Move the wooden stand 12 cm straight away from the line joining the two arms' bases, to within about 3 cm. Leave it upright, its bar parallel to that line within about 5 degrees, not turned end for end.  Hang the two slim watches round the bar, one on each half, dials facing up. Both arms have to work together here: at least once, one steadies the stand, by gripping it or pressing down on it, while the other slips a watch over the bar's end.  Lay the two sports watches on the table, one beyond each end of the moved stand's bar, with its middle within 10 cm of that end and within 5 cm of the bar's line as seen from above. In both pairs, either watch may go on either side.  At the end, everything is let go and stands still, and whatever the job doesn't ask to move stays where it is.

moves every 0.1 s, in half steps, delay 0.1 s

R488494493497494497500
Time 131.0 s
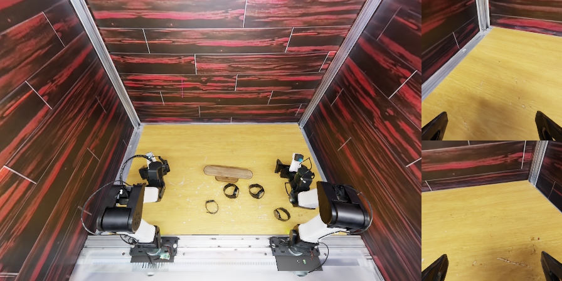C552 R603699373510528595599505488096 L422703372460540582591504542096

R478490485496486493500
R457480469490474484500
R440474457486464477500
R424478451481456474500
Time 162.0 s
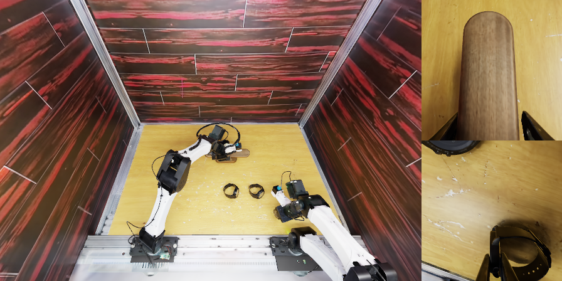C552 R580716309484598512594512532009 L529709390561577520500525403049

L498502499498500500488
L500500498498500500488
L498502499498500500488
R497484505 L498500499
R496470509 L498498499
R495444528501502504492 L498496499
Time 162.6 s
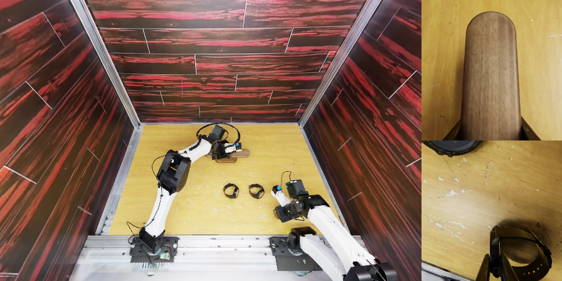C552 R580715309483598512594512533009 L529709390561577520500525403049

R495428538500504508492
R497442530498504507492
R497456538496506516492 L498498499
R495464545492506525492 L498498499
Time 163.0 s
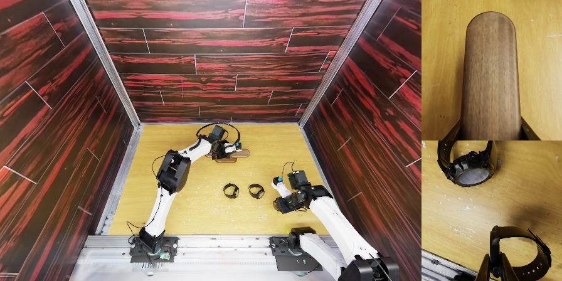C552 R578705316478597513593517532009 L529709390561577520500525403049

R495462555495508528492
R490462568498506532492
R485464574500504535492
R485466574500504535492 L500496500
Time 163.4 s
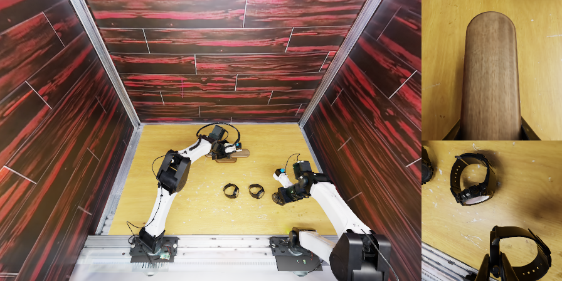C552 R577701326465593510591532526009 L529709390561577520500525403049

R485468580501506537492 L500496500
R485470582501506539492 L502496500
R487472580503508536492 L502496500
R488472583503508536492 L502496501
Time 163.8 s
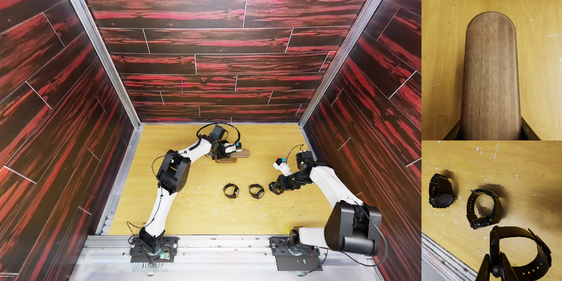C552 R576698339449586510585548522009 L529709390560577520500524403049

R486472586501508539492 L500496502
R487474581501508537492
R488476583499510537492
R487474581499510539492
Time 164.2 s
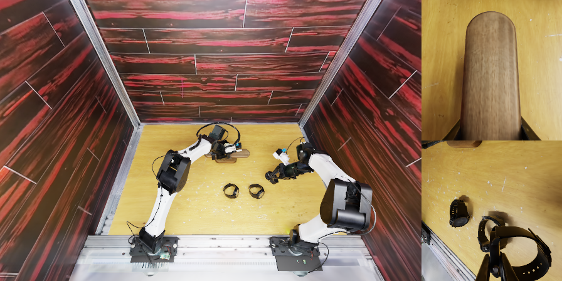C552 R574696351436576511576562519009 L529709390560578519500524403049

R491474579499512537492
R491478581496512540492
R490480585494512541492
R491480581493512539492
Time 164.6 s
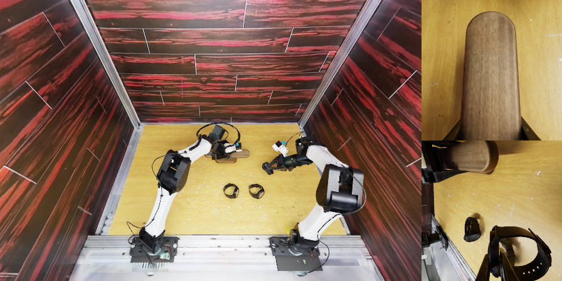C552 R572694365424564513565574517009 L529709390560578519500524403049

R491484579494514541492
R492486574494514541492
R494488574495512538492
R498490556495510530492
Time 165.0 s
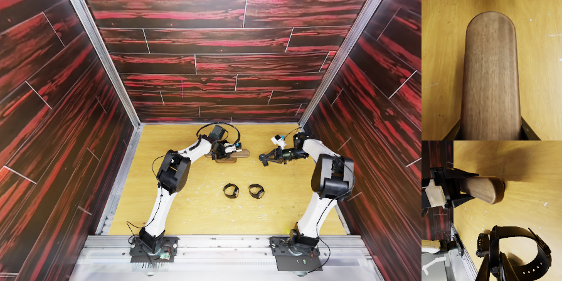C552 R570694377415550516552584512009 L529709390560578519500524403049

R493490545494508526492
R491490537495508522492
R489494538497508519492
R490498533496506517492
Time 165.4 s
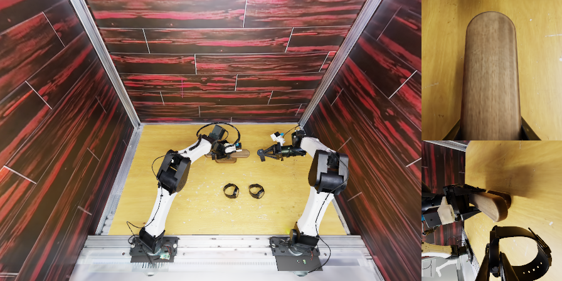C552 R569693383411542519544589510009 L529709390560578519500524403049

R488500528496504516492
R488500526496504516492
R489500523497504513492
R489500523497504513492
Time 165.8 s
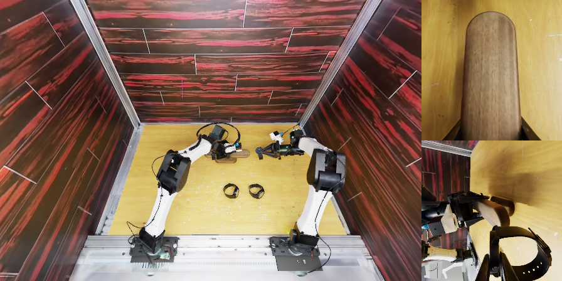C552 R568693386410538520540591508009 L529709390560578519500524403049

R489502523497502511492
R492504516496502509492
R497504511496502507492
R500498508498502507492
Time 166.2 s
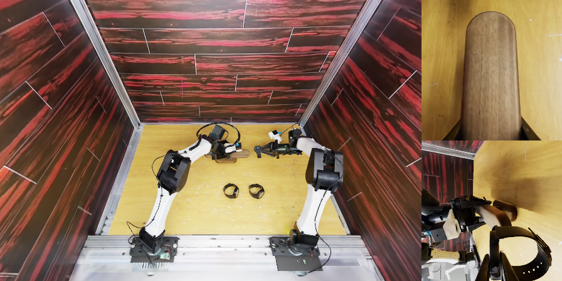C552 R566694388409535521538592508009 L529709390560578519500524403049

R500500506498500507492
R501500504497500505492
R501502504
hold
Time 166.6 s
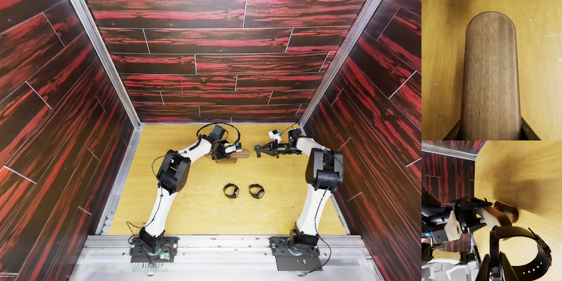C552 R566694389408534521536593508009 L529709390560578519500524403049

hold
hold
hold
hold
